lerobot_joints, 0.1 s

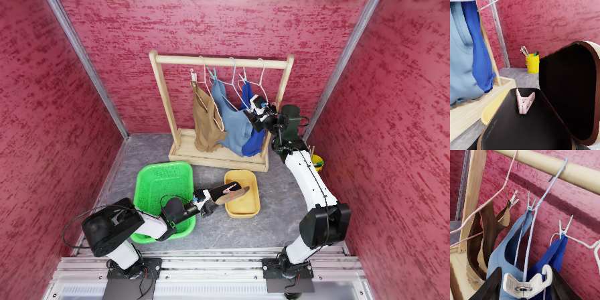R joints 9 93 91 1 -27 -25, 485 -147 437, 81 59 -1, 53 -72 44, 53. L joints -48 94 19 77 14 8, 239 -15 166, 48 -88 2, -87 -47 -15, 61. Camera -120 -26 899, 64 -3 -77, 0 -100 3
{"right_j1.pos": 8.8, "right_j2.pos": 92.9, "right_j3.pos": 91.5, "right_j4.pos": 1.4, "right_j5.pos": -27.3, "right_j6.pos": -25.2, "right_grip.pos": 55, "left_j1.pos": -47.7, "left_j2.pos": 94.0, "left_j3.pos": 19.0, "left_j4.pos": 76.5, "left_j5.pos": 14.1, "left_j6.pos": 8.4, "left_grip.pos": 64}

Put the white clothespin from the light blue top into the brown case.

{"right_j1.pos": 8.8, "right_j2.pos": 92.9, "right_j3.pos": 91.5, "right_j4.pos": 1.7, "right_j5.pos": -27.4, "right_j6.pos": -25.1, "right_grip.pos": 57, "left_j1.pos": -47.7, "left_j2.pos": 94.0, "left_j3.pos": 19.0, "left_j4.pos": 76.5, "left_j5.pos": 14.1, "left_j6.pos": 8.4, "left_grip.pos": 52}
